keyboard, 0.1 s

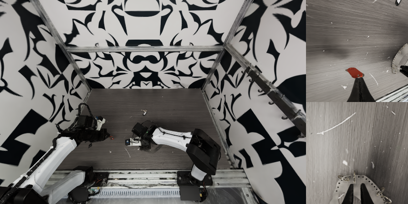R -66 751 243, -28 96 10, -13 -14 98, 13. L -286 698 277, 39 86 32, 91 -42 0, 2. Camera 802, 1 78 63, 100 -1 0

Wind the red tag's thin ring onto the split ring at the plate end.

L> x2
